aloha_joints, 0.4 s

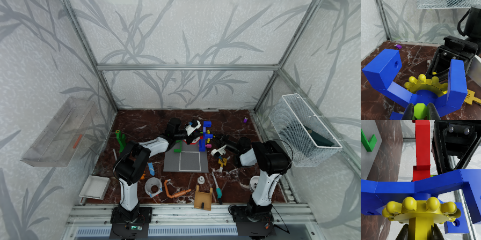R joints 5 113 33 83 -53 -87, 384 -137 139, 54 84 2, -1 -2 100, 24. L joints -31 111 67 26 43 15, 384 -62 178, 24 -94 -24, -97 -24 -4, 13. Camera -111 61 894, 64 -1 -77, -1 -100 0
[-0.534, 1.933, 1.175, 0.447, 0.752, 0.257, 0.14, 0.080, 1.966, 0.583, 1.445, -0.930, -1.526, 0.26]

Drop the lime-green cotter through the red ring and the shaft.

[-0.534, 1.932, 1.165, 0.456, 0.744, 0.253, 0.31, 0.080, 1.966, 0.583, 1.445, -0.930, -1.528, 0.00]
